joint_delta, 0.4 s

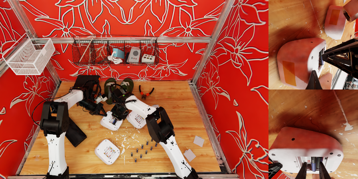R joints 41 138 118 -55 -19 67, 367 75 50, -2 39 -92, -41 -84 -35, 20. L joints -6 127 96 -65 45 18, 387 144 67, -14 -70 -70, -31 -64 71, 0. Camera -110 -45 873, 67 0 -75, 0 -100 0

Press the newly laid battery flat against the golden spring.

R514454440531516515501 L500507487501466501500
